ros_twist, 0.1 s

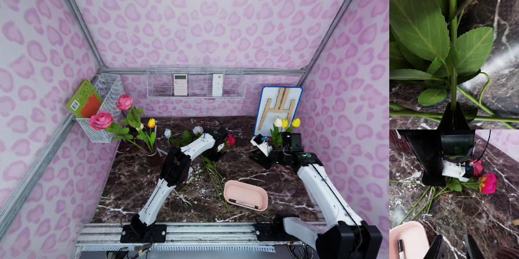R 286 -206 213, 48 58 -66, 76 -65 -1, 26. L 365 -29 31, 4 -4 -100, -67 -75 0, 3. Camera -103 68 885, 63 0 -77, -1 -100 -1

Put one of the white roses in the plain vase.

right_twist: {linear: {x: 0.000, y: 0.000, z: 0.000}, angular: {x: 0.00, y: 0.00, z: 0.00}}
right_gripper: {position: 0.027}
left_twist: {linear: {x: -0.014, y: 0.023, z: 0.050}, angular: {x: -0.05, y: -0.05, z: -0.03}}
left_gripper: {position: 0.000}
